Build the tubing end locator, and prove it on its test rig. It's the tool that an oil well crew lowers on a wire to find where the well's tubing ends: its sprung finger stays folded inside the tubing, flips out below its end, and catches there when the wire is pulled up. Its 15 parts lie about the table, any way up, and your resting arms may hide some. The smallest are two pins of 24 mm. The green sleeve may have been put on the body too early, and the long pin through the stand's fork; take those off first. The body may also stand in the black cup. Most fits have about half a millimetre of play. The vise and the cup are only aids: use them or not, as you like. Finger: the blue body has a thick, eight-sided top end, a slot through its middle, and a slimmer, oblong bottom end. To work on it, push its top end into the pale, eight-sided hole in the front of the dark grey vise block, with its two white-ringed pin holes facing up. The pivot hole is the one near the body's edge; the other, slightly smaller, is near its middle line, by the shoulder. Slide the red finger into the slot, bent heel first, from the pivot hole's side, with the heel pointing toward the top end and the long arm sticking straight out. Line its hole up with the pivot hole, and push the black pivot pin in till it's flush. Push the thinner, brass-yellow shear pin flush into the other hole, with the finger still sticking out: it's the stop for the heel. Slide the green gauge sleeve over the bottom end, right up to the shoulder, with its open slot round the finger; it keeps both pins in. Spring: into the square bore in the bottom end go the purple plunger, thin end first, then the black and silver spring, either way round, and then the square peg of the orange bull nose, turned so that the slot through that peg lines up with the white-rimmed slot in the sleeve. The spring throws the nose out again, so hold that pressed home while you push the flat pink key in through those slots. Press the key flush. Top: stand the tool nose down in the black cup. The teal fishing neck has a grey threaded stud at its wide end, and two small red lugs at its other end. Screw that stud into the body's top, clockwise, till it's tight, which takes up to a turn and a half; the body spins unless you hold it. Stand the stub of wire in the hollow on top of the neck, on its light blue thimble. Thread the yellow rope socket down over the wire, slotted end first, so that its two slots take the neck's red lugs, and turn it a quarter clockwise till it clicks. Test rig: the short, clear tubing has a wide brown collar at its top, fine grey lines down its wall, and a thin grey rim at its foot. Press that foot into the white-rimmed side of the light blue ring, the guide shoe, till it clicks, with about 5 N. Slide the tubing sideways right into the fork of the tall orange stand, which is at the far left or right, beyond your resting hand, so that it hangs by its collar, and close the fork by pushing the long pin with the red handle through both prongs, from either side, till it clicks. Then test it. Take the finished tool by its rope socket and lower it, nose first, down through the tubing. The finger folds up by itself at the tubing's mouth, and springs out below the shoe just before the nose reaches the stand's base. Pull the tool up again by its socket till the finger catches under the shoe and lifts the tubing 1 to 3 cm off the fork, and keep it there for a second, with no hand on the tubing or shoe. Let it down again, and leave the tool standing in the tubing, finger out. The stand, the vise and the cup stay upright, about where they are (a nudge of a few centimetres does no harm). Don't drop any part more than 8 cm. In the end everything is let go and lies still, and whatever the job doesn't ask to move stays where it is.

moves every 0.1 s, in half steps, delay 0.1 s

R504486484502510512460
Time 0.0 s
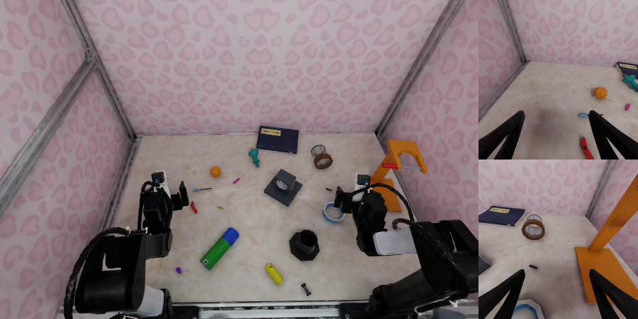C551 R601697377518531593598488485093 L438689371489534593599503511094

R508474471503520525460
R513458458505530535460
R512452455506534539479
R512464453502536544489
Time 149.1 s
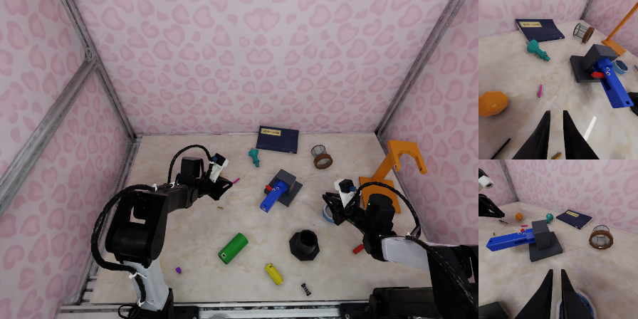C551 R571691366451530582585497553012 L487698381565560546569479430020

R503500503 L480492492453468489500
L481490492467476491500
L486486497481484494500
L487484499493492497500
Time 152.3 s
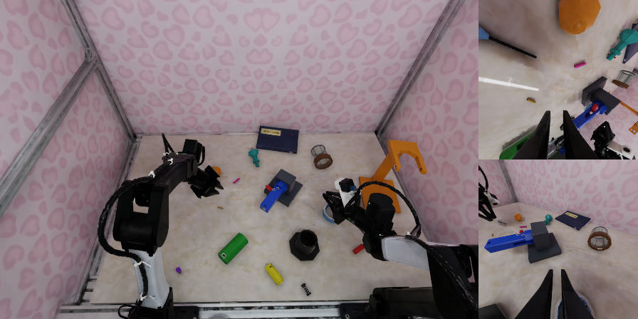C551 R572691367451529582585496552012 L481698374551585511571451551020

L489542457438460509500
L489540452438460509500
L490538451437460511500
L489538448437460511500
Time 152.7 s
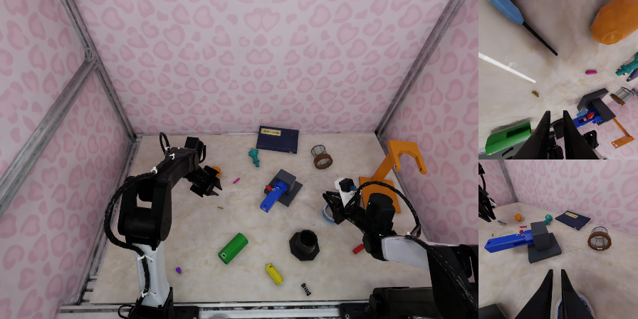C551 R572691367451529582585496552012 L481698374549587502560465572020

L490536446438460514500
L488536445438460516500
L491534449447470513500
L492532456459480509500
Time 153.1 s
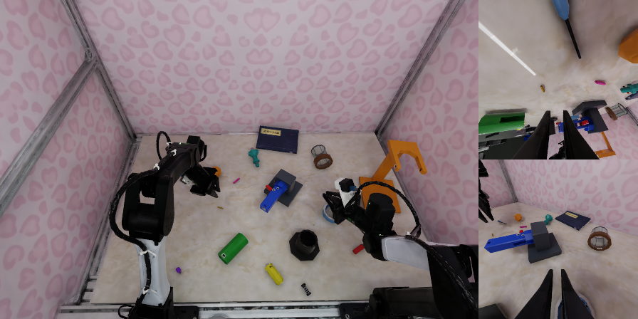C551 R572691367451529582585496552012 L480698372546588493544484589020

L494532457469490507500
L496532462474494507500
L497532464476496505500
L496530466477498504500
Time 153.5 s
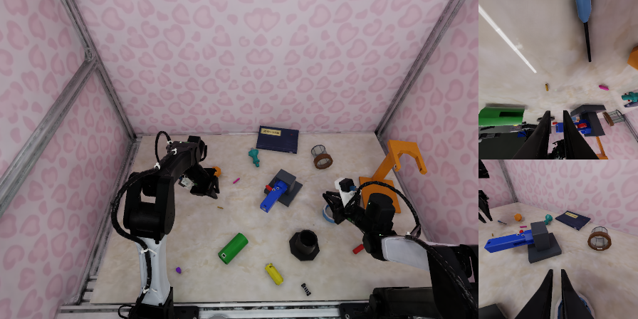C551 R572691367451529582585496552012 L479698371545589490539490592020

L497528471481498503500
L498518478486500503500
L500508485493500501500
L500504489
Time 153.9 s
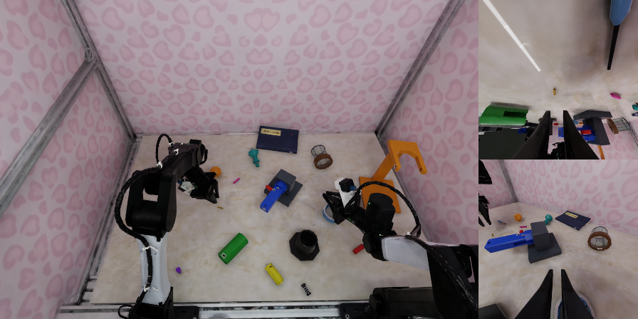C551 R572691367451529582585496552012 L479701369544588484537498593020

L500504494
L502504494
L502504496
L502502496
hold
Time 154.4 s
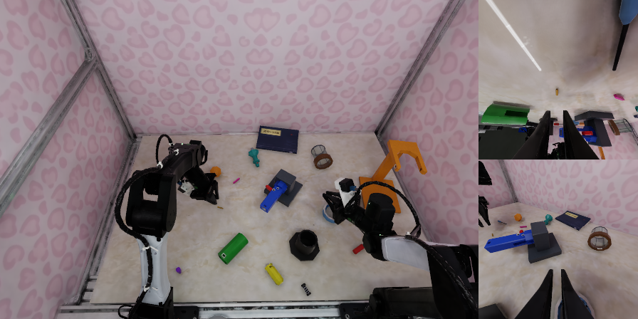C551 R572691367451529582585496552012 L479702368544588482537500593020

hold
hold
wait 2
L504516500
L508530497500504500500
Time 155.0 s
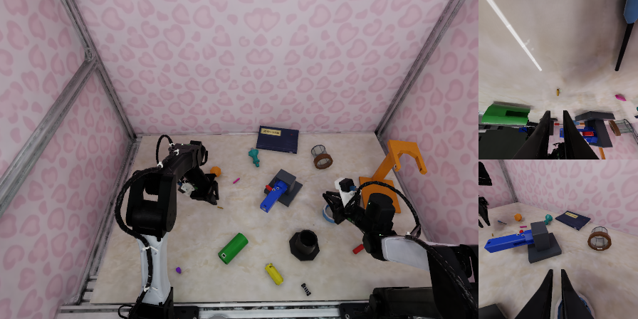C551 R572691367451529582585496552012 L479702367544588482538501593020

L512538498
L509532506
L507528509
L506522513505500498500
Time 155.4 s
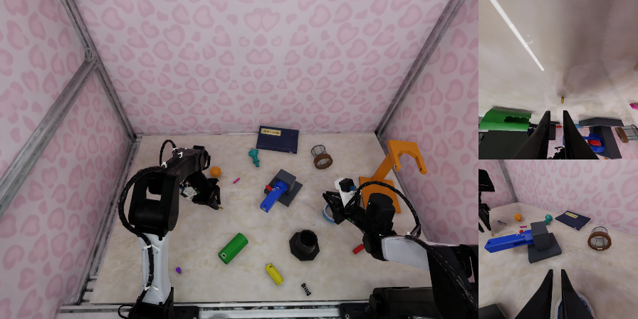C551 R572691367451529582585496552012 L480707365543588479539503592020

L506522513
L504518510
L505518509
L505516509
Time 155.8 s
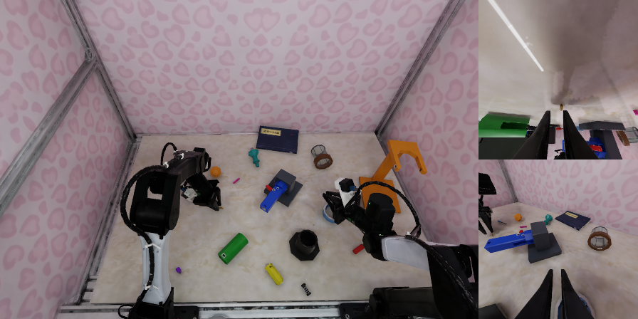C551 R572691367451529582585496552012 L480709365543588479539502592020

L505518509
L505520509
L505514509
L504510510
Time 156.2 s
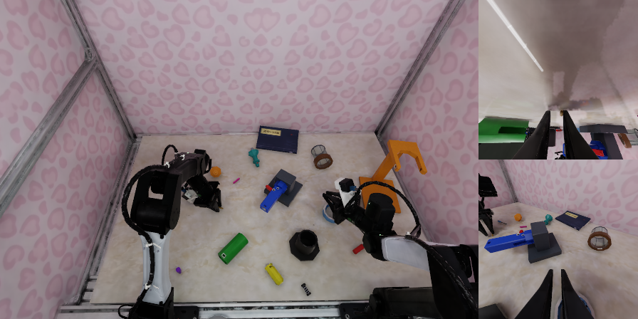C551 R572691367451529582585496552012 L481712365543588479539502592020

L503506510
L504506510
L503506510
L503506510
L503506510
L503506508
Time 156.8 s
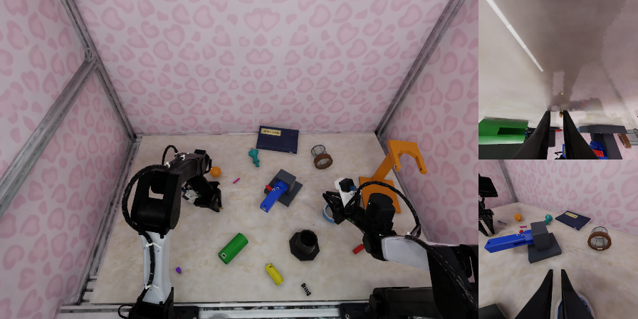C551 R572691367451529582585496552012 L481712366543588480539502592020

L502506505
L500506504
L499506502
L497506501
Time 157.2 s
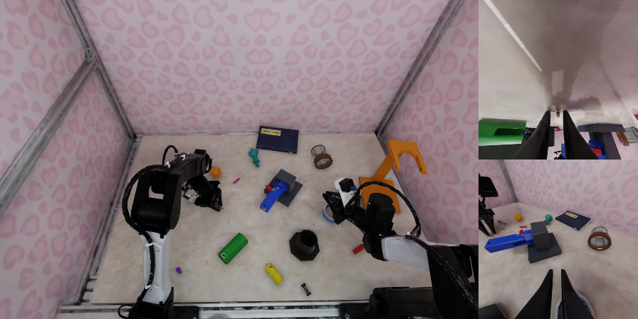C551 R572691367451529582585496552012 L481712366544588481539500592020

L497504501
L498504499
L498504499
L497504501
L498504499
L497504501
L498504499
L498504499501502503481
L498504499501502503481
L498504495498500504494
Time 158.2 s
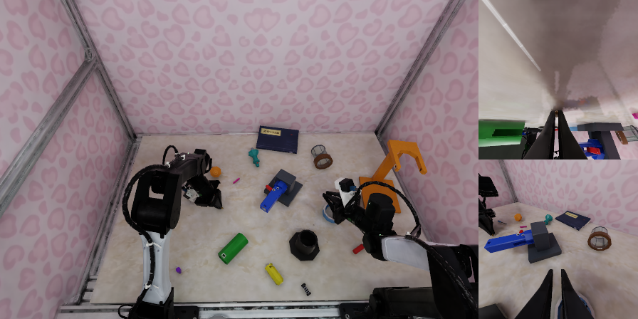C551 R572691367451529582585496552012 L482712367545587482539499592005

L496504494
L496504494
L496504494
L496504494
L496504494
L496504494
L496504494
L496504494
L496504494
L496504494
L496504494
L496504494
L496504494
L496504494
L496504494
L496504494
R497512492484498507500 L498478495500502504498
R493526484471496514500 L500454496502504505498
R488538476458494519500 L508448497509508510498
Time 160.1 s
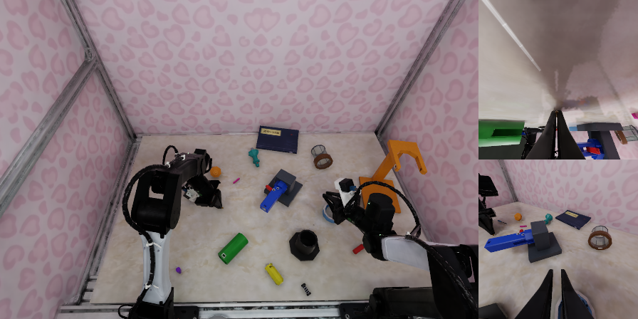C551 R571692366451531581585498552012 L482712367545587482539499592004

R484542470452492524500 L515440500516512513498
R481546466447492524500 L524434503528518516498
R478548463445492525500 L530426510536522517498
R477552461442492526500 L533420515545524516498
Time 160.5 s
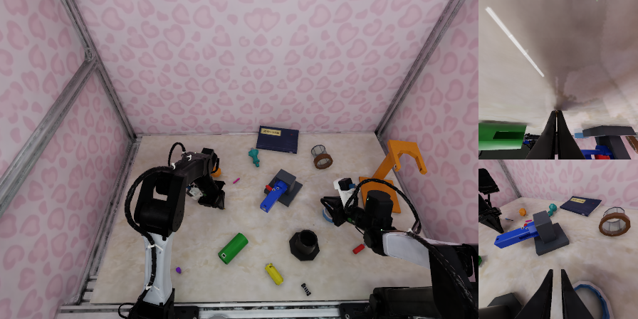C551 R570696364447540575584513553012 L484711366537591482544500590004

R479554457441492528500 L531422519549526518498
R484540465457494521500 L530424521551528518498
R488522471470494516500 L531426525553528519498
R489508480483494510500 L533424526554530520498
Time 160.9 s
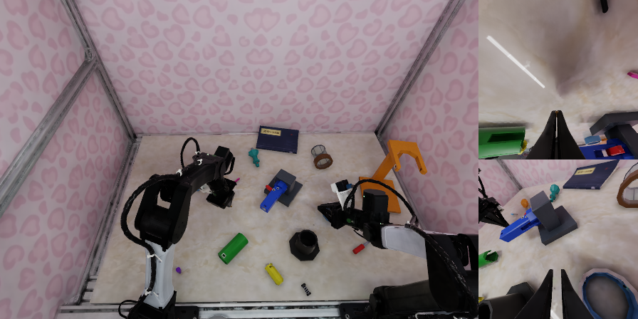C551 R568703360441551562581533549012 L491706365525597494557491582004

R490500487490496509500 L532422528555530518498
R491500490493496508500 L531420530557530519498
R492502488493496506500 L530418532557530519498
R495502491494498504500 L531416534557530519498
